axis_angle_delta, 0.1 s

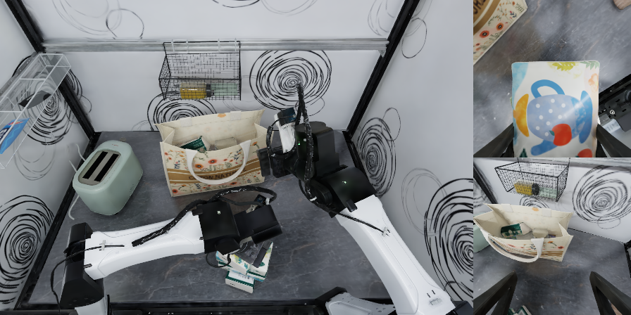R 331 -164 367, 82 30 -48, 35 -94 0, 94. L 155 -82 203, 35 -20 -92, -54 -84 -2, 81. Camera -127 -51 879, 64 -1 -77, -1 -100 1

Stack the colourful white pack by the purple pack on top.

right position: 0.0 0.0 0.0; rotation: 0.42 -0.91 0.02 0.1; gripper: 9.4
left position: 0.0 0.0 0.0; gripper: 9.4
